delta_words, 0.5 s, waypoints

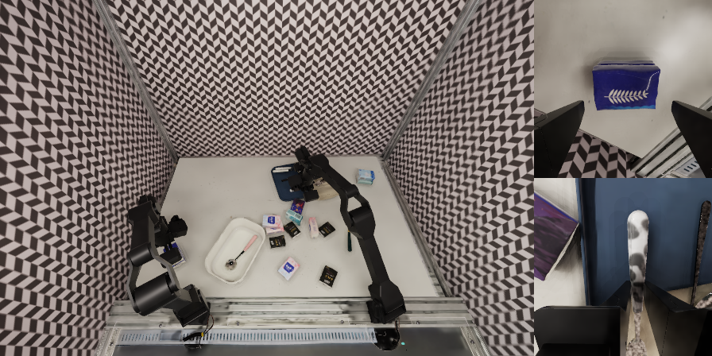R 160 840 621, -7 97 25, -25 -25 94, 9. L -369 785 302, -7 100 -5, 56 0 -83, 79. Camera 878, -1 78 63, 100 1 0

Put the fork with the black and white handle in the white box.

R left 1 up 37 tipaway 3 tipleft 1 close 9 L right 0 tipaway 0 open 1
